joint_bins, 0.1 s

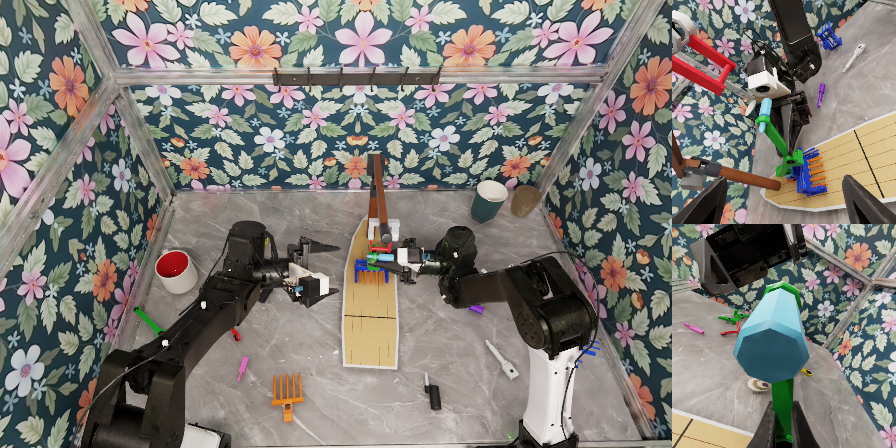R joints 18 119 57 63 -70 -26, 381 -22 161, 4 100 0, 89 -4 45, 11. L joints -13 83 50 6 62 73, 316 73 229, 19 -95 -23, -67 4 -74, 84. Camera -107 72 900, 63 -1 -78, -1 -100 0

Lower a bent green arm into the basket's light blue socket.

128 129 128 128 128 127 0 128 128 128 128 128 128 227
